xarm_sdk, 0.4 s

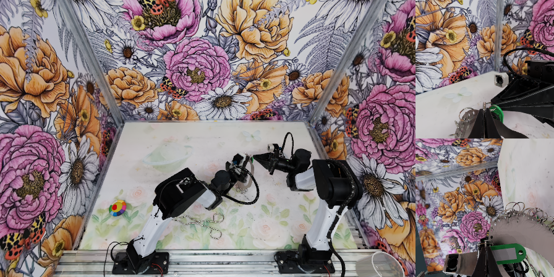R 383 -158 143, 35 94 -2, -17 4 -98, 1. L 372 -116 146, 75 -66 11, -66 -75 0, 3. Camera -138 58 886, 65 0 -76, 0 -100 0
right.set_servo_cartesian([382.5, -158.5, 143.2, -91.1, 10.0, -20.5])
right.set_gripper_position(13)
left.set_servo_cartesian([371.7, -116.0, 146.2, 1.8, -83.5, 136.9])
left.set_gripper_position(24)

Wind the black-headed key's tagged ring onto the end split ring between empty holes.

right.set_servo_cartesian([379.9, -155.7, 148.2, -90.4, 9.7, -20.2])
right.set_gripper_position(0)
left.set_servo_cartesian([369.4, -113.8, 151.9, -0.2, -82.0, 140.0])
left.set_gripper_position(13)
